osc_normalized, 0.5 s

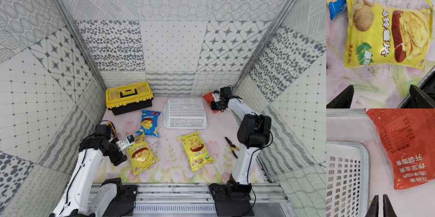R 541 -336 90, 49 4 -87, 3 -100 -3, 6. L 180 292 127, 19 -20 -96, -83 -56 -5, 86. Camera -41 61 799, 63 0 -78, 0 -100 0

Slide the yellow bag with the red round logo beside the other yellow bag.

[0.003, 0.006, -0.078, 0.008, 0.010, 0.005, 0.87, -0.031, 0.010, -0.086, 0.002, 0.013, -0.033, -0.84]
